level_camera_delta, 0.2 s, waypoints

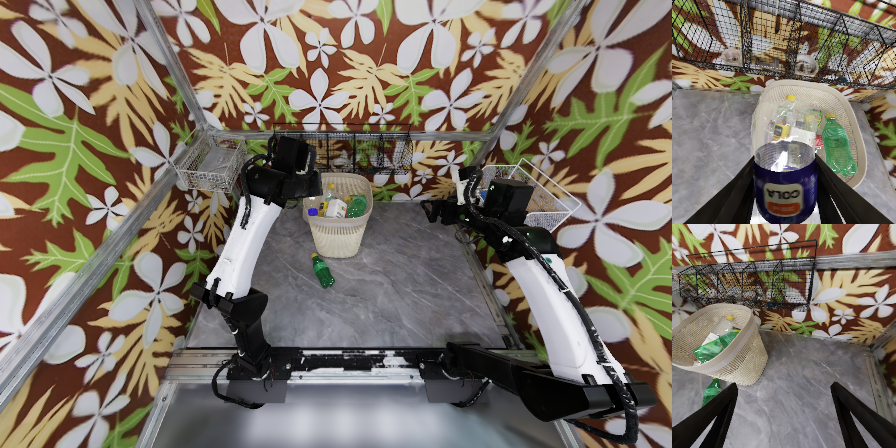R 302 423 425, -31 42 85, 95 12 29, 95. L -77 412 482, 17 65 74, 98 -22 -4, 55. Camera 797, 0 78 63, 100 0 0

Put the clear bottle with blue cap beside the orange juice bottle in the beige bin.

R500500500500500500501 L523497536511508498459
